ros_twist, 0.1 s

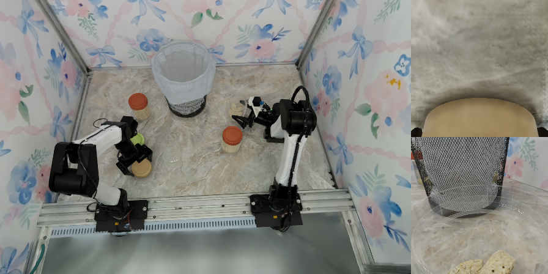R 422 -199 55, 49 87 -6, 87 -50 -2, 92. L 175 243 16, -20 -18 -96, 68 -74 -1, 92. Camera -181 -6 938, 47 -3 -88, -5 -100 1

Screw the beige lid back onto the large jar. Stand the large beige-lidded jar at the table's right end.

right_twist: {linear: {x: -0.001, y: 0.001, z: -0.004}, angular: {x: 0.00, y: 0.00, z: 0.00}}
right_gripper: {position: 0.093}
left_twist: {linear: {x: 0.000, y: 0.000, z: 0.000}, angular: {x: 0.00, y: 0.00, z: 0.00}}
left_gripper: {position: 0.074}
